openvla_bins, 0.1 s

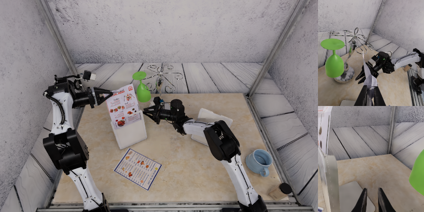R -74 28 962, -97 -16 21, 26 -72 64, 17. L -220 -56 784, 92 -22 32, 39 39 -84, 8. Camera 903, 0 -66 -75

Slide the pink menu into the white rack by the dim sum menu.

128 128 128 128 128 128 46 129 132 130 129 127 129 0
